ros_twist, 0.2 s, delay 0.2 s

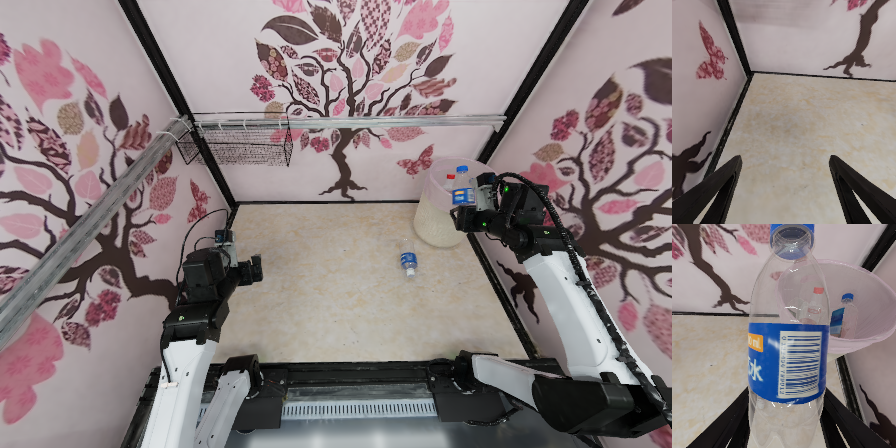R 369 -319 333, 82 4 -57, 4 -100 -1, 56. L 269 325 260, 84 7 -54, 8 -100 -1, 89. Camera -55 59 799, 64 -1 -77, -2 -100 0

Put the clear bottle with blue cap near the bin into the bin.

right_twist: {linear: {x: 0.219, y: -0.160, z: 0.094}, angular: {x: 0.08, y: -0.66, z: -0.41}}
right_gripper: {position: 0.037}
left_twist: {linear: {x: 0.000, y: 0.000, z: 0.000}, angular: {x: 0.00, y: 0.00, z: 0.00}}
left_gripper: {position: 0.089}
